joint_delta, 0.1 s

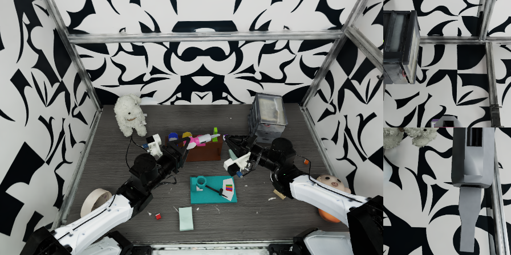R joints 24 75 34 38 -30 -90, 328 -68 259, 59 80 -5, 4 4 100, 16. L joints -34 61 29 33 5 -89, 298 79 275, 76 -65 -2, 1 -3 100, 40. Camera -124 68 889, 63 -1 -78, -1 -100 0

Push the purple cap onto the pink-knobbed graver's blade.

R503505503545523511484 L504511487538513495460
